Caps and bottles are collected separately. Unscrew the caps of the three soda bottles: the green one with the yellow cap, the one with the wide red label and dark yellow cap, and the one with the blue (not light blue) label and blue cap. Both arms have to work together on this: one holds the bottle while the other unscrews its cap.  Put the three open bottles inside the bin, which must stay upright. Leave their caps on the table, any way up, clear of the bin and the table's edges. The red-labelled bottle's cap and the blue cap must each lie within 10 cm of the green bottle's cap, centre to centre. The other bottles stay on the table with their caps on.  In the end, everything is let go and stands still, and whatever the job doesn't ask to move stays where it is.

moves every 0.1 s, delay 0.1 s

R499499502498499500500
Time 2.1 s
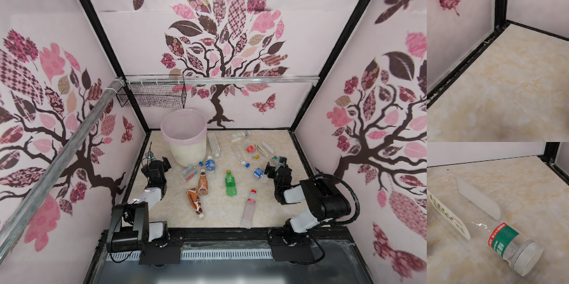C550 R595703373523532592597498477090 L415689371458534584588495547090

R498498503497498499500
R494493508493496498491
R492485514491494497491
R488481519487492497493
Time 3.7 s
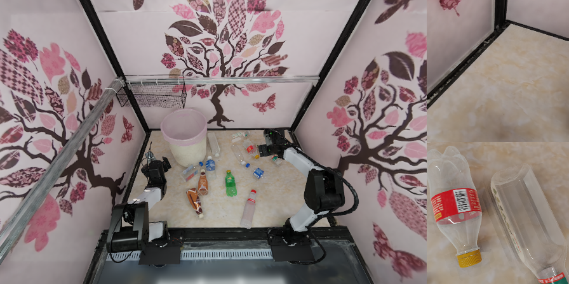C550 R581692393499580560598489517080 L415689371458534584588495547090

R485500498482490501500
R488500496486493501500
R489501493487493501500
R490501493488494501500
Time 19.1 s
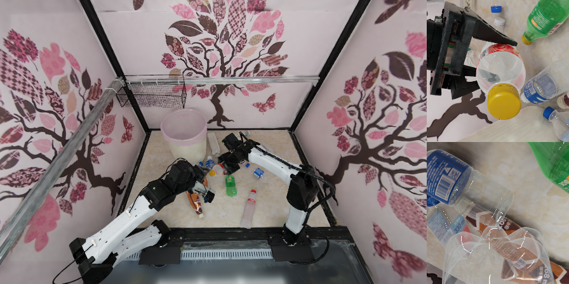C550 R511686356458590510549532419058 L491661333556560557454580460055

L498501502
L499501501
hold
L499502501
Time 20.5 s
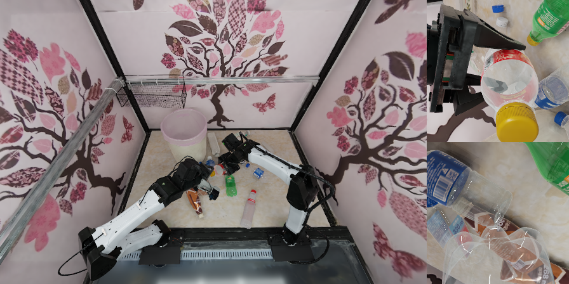C550 R512687356458590509549531418058 L496664338555560558452580464055

L507514505499500499500
L505512503498500500500
L504510503498500499489
L503509502499500499490
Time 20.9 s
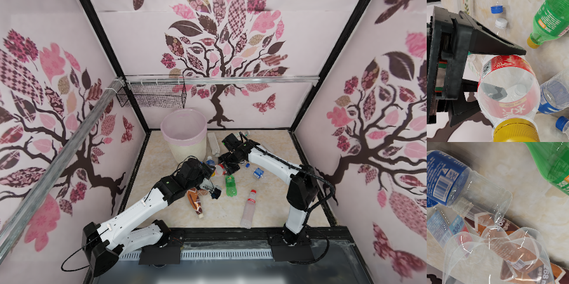C550 R512687356458590509549531419058 L498667340555561558451579463053

L502506501499500498494
L502505500
L502506500
L502506500
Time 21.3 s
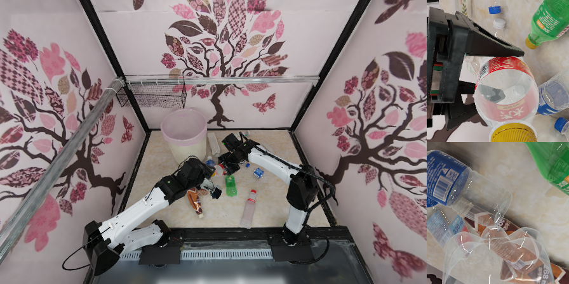C550 R512687356458590509549531419058 L498668340555561557451579463045

L501505500499500499474
L502503499499500499474
L502501499500500499485
L502499500500500498490
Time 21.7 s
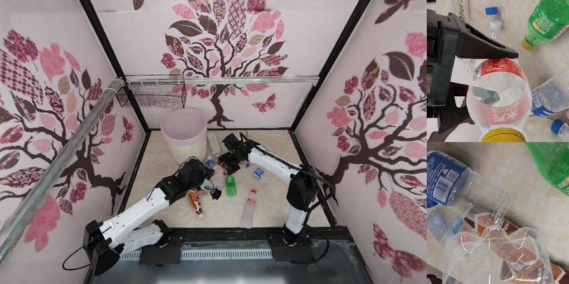C550 R512687356458590509549531419058 L498669340555562557451578462029

L501498501500500498490
L501498500500500499490
L502498500
L502498499
L501498500487486485490
L501498500474472471490
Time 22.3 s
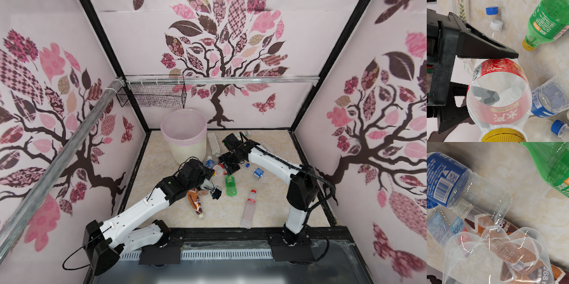C550 R512687356458590509549531419058 L498669340555561557453579461029

L500498500463460460490
L500498500458454454490
R498499500 L500497500455451452490
R498499499 L500497500454450450490
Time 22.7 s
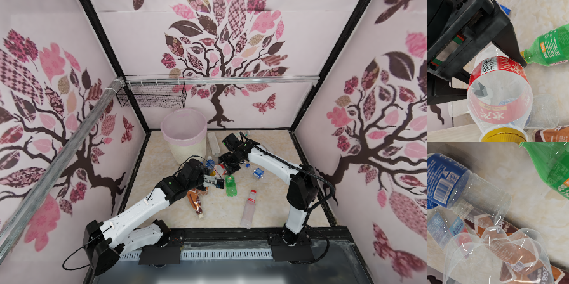C550 R512687356458590510549531419058 L498670340555561557499569427029

R498499500 L499497500453450450490
R498499499 L499497500453449449490
R498499499 L499497500453449449490
R498499500 L499496499453449450490
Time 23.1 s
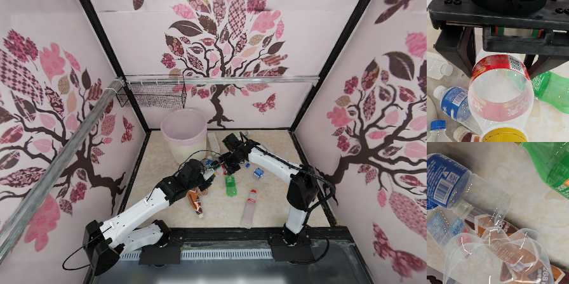C550 R512687356459591510549531419058 L499670340555561557560517422029

R498499499 L499496500453449450490
R497498498 L499497500453449450490
R496498497 L498496501467463464490
R496498498 L498496500480477478490
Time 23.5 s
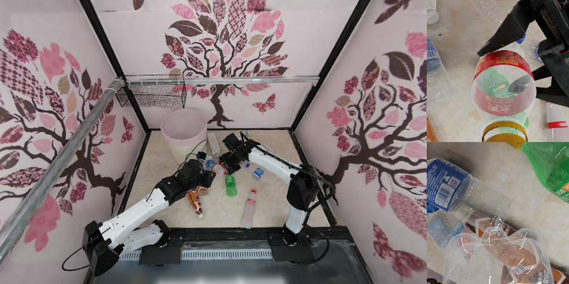C550 R513687357459591510549531418058 L498669339556561557583455467029

R496498498 L496494498491489490490
R496498498 L494493496497495496490
R497498499 L493492495
L492492495
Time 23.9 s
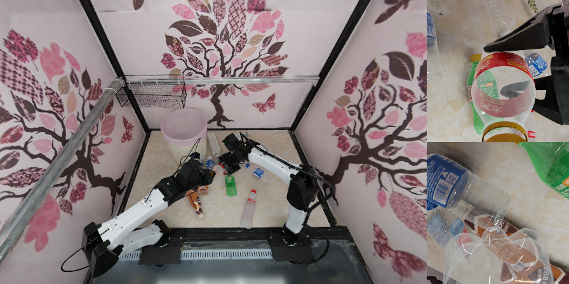C550 R512687356458590509549531418058 L498669339556560557579440486029

R501499502 L494493497
R503500504 L495494499502500502490
R504500505 L496495500502500502490
R504500505 L496495500502500503490
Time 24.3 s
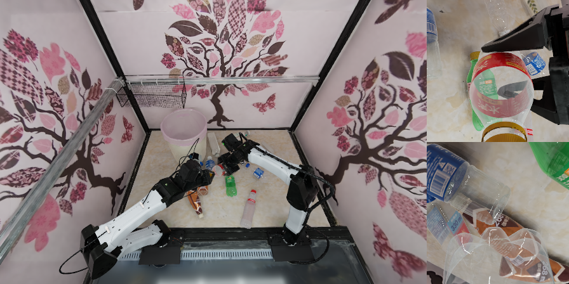C550 R511686355457590508549531418058 L497668338556560556578439487029

R504500505 L496495500503501503490
R503500504 L496495500503501503490
R503500504 L496495500503501503490
R503501503 L497495500502501503490
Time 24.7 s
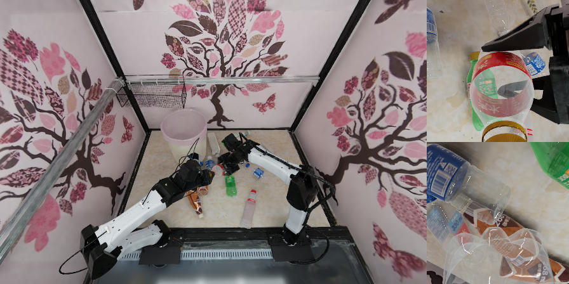C550 R511686355457590508549531419058 L497668338556560557578439487029

R503501502 L497496500
L498499500
L498503499
L498504499
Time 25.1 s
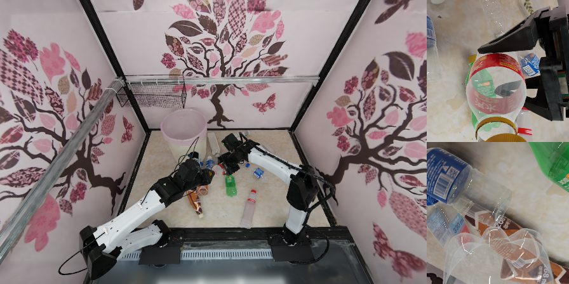C550 R511686356458590509549531419058 L497666338557559557579440484029

L499503500
L500502500
hold
hold
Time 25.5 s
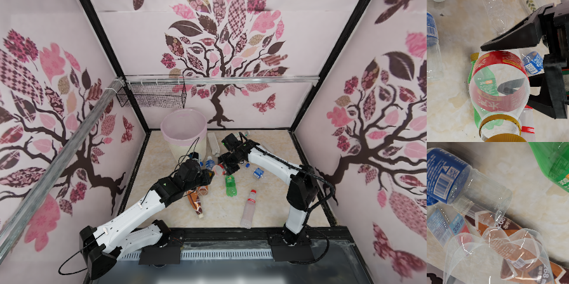C550 R511686356458590509549531419058 L497666337556560557579441484029

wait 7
L495501497
L491500494500500501490
L479507486501502506490
L469514480501503511490
L472518482500503511490
L471528484499504515490
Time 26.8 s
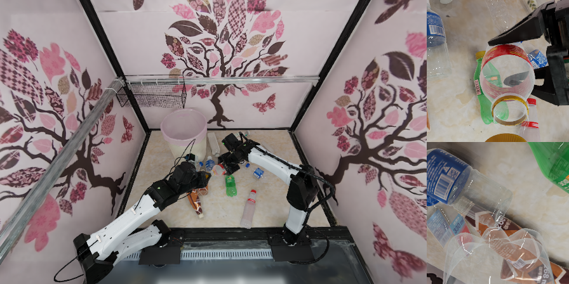C550 R511686356458590509549532419058 L492665334555560558580443482029

L470536487498505517490
L466542486498505519490
L466543486498506520490
L468543485497507519490
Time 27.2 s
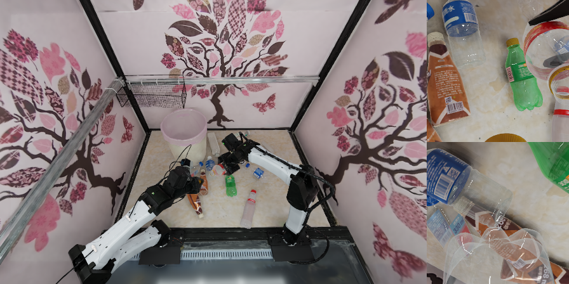C550 R511686356458590509549532419058 L482673331548567557587455481029

L469544487497507519490
L469545487496507519490
L470545487495507518490
L470543487495507518490
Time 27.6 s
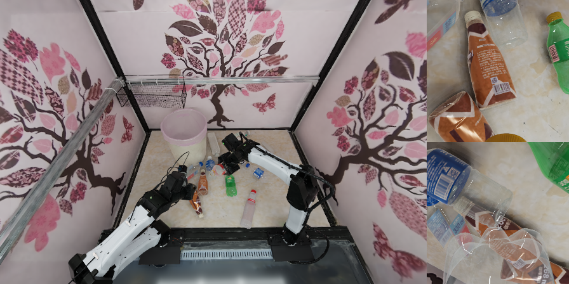C550 R511686356458590509549532419058 L473685328537575554593469478029

L470543487494507517490
L470544487493507516490
L470544486493506516490
L472543486492506514490
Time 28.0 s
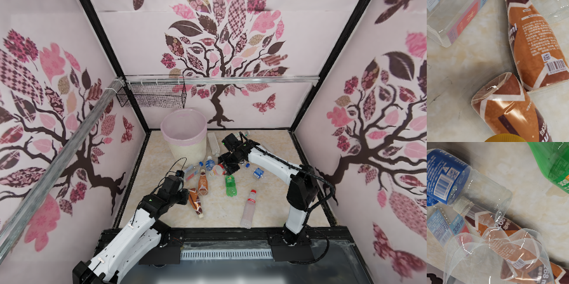C550 R511686356458590509549531419058 L463696327526582551596483478029

L475540486492506513490
L477535488492505511490
L483529490494505508490
L487525492495504506490
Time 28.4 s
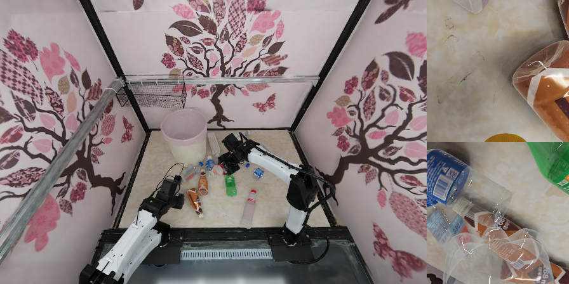C550 R511686356458590509549531419058 L454707324516588545597494477029

L491522493496503504490
L494520494496503503490
L495517495496503503490
L496516496497502502490
